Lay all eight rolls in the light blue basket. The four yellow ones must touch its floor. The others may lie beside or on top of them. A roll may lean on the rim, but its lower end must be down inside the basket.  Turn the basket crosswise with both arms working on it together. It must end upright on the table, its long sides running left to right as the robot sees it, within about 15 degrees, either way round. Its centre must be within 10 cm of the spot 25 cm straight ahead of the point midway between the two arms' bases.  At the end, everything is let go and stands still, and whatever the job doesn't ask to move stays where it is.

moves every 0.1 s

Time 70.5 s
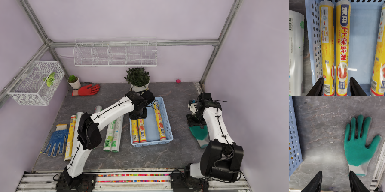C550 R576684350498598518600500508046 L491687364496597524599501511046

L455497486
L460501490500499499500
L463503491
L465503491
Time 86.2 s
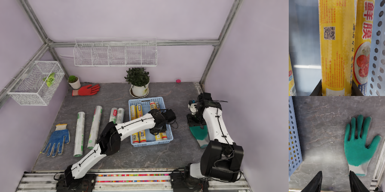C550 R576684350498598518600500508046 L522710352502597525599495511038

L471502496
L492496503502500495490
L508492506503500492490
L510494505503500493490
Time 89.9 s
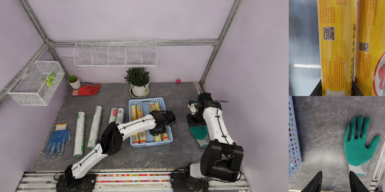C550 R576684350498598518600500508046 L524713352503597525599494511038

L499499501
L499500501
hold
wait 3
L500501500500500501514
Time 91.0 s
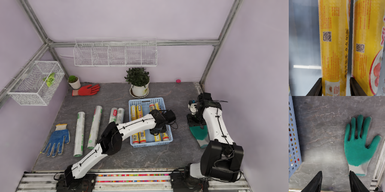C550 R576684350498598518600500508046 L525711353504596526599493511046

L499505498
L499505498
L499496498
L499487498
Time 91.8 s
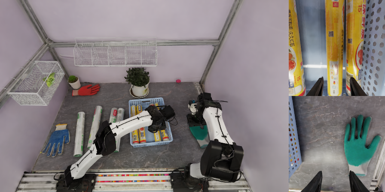C550 R576684350498598518600500508046 L524695352511595528598486511046

L489462502499501491500
L474476502498502498500
L461489502497503503500
L456493502497504503500
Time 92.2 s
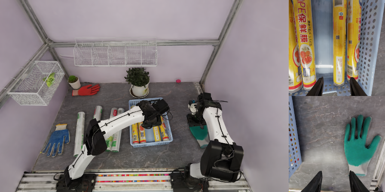C550 R576684350498598518600500508046 L515687353513595528598484511046

L456495502497505503509
L459496503498505502509
L462497504499505501505
L462498503499505502500
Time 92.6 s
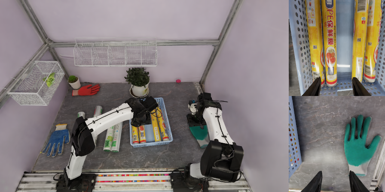C550 R576684350498598518600500508046 L500685354508596526599489509054

L462498503499506502500
L462497504499506502500
L460498504499506502500
L459498503499506502500
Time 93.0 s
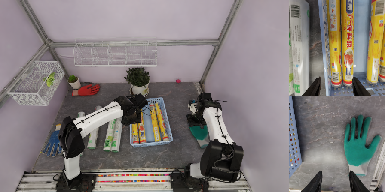C550 R576684350498598518600500508046 L486683355504597525600494506054

L459499503499506502500
L462499502499506502500
L475500502499505501500
L479501501499505501500
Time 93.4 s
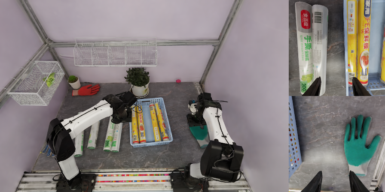C550 R576684350498598518600500508046 L474681356502597525600497504054

L480503500498505501500
L478504499498504501500
L481502500498503500500
L485502499499503500500
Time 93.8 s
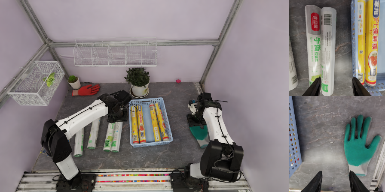C550 R576684350498598518600500508046 L467681357500597525600500501054

L488503498498503500500
L489504498498503500500
L490504498
L490504498
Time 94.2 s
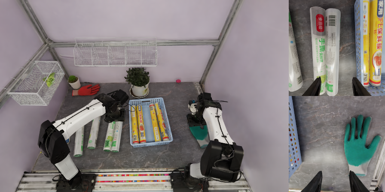C550 R576684350498598518600500508046 L464681358499597525600501499054

L491504498498502500500
L492503498
L495504497
L496504497
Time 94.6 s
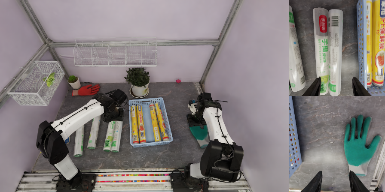C550 R576684350498598518600500508046 L462680358499597525600501498054

L498505497
L498505496
L498505496
L498505496
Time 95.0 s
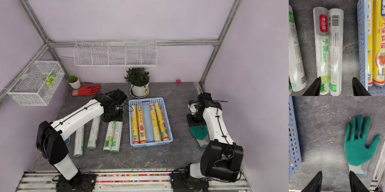C550 R576684350498598518600500508046 L461680358499597525600502498054

L499504498
L501502499
hold
hold
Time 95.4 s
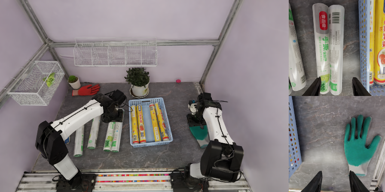C550 R576684350498598518600500508046 L461681357499597523600501498054

hold
hold
hold
hold
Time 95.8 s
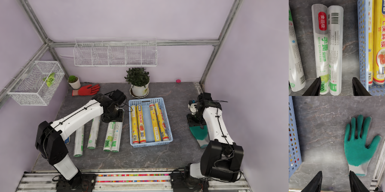C550 R576684350498598518600500508046 L461681357500597523600500498054

hold
L499514500
L499529500
L499541501
L502544505
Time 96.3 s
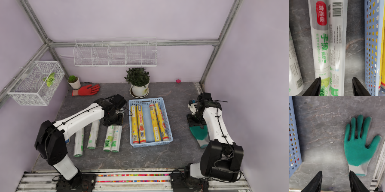C550 R576684350498598518600500508046 L460691355499598521600502498054

L504543508503501498500
L505545510503501498500
L505545509
L506544509
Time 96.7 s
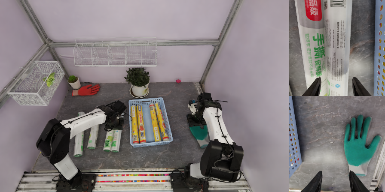C550 R576684350498598518600500508046 L459702355500597522600501497054

L506537509
L505531508
L503524506
L501521504
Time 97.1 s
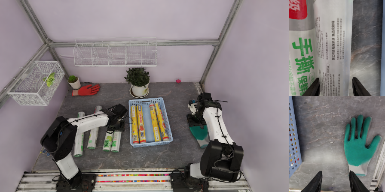C550 R576684350498598518600500508046 L461711356502597524600499497054

L500519503
L500519502
L499516501
L499514500
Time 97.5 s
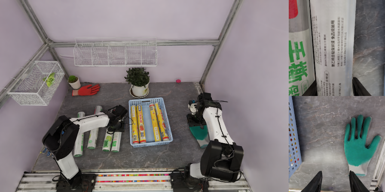C550 R576684350498598518600500508046 L461713357502597525600499497054

L499511500498500502460
L498510500498500502460
L499510500498500502460
L499510500498500502460
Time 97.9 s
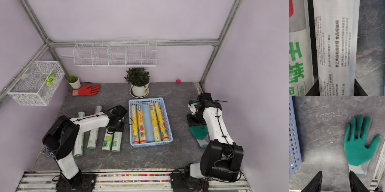C550 R576684350498598518600500508046 L461713357502597525600499497047

L499510500498500502460
L499486500
L499462500
L508440501498496502490
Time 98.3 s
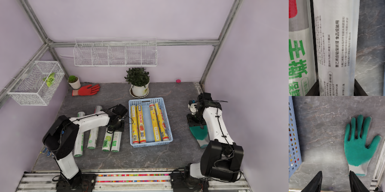C550 R576684350498598518600500508046 L461710357500597522600501497047

L518423505500491501490
L522426505502489499490
L519440499501488501490
L504470491498490504490
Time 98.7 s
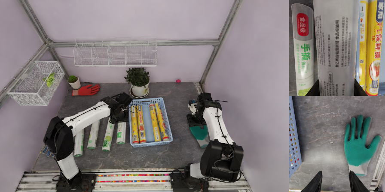C550 R576684350498598518600500508046 L470689361503597526600496504047

L495488490496493506490
L491497492498495505490
L495495497500497504490
L498492501502498502490
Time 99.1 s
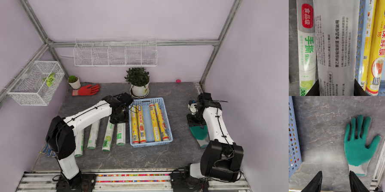C550 R576684350498598518600500508046 L468689358498598521600500508047

L499491502503498502490
L500491503503499501490
L502493503
L501495502
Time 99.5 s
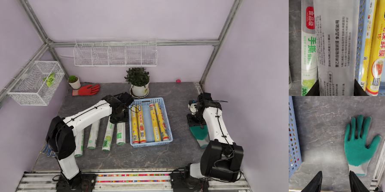C550 R576684350498598518600500508046 L468688359497597523600501510047

L501497501
L501498500
L501498500
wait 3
L513498507502500500490
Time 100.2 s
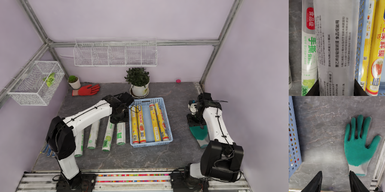C550 R576684350498598518600500508046 L468687359496597523600502510047

L526497513505500500490
L538498518507500500490
L541504518506500501490
L540507516505499501490
